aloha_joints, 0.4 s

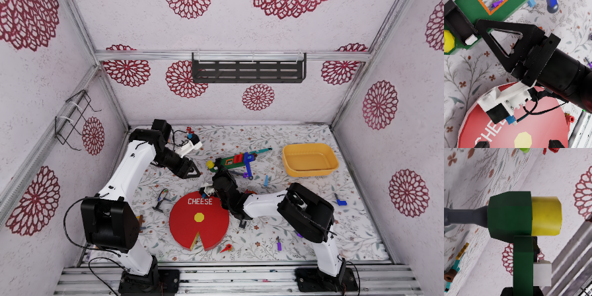R joints 54 120 65 33 46 -101, 395 51 112, 96 12 -24, 16 49 86, 12. L joints -8 96 90 -74 39 33, 312 157 217, 6 -64 -77, -72 -56 41, 41. Camera -129 61 885, 64 -1 -77, -1 -100 0
[-0.138, 1.668, 1.573, -1.299, 0.674, 0.572, 0.48, 0.949, 2.087, 1.131, 0.576, 0.803, -1.768, 0.14]

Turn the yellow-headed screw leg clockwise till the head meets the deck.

[-0.138, 1.684, 1.579, -1.291, 0.650, 0.576, 0.48, 0.816, 2.525, 1.649, 0.826, 0.295, -1.639, 0.00]
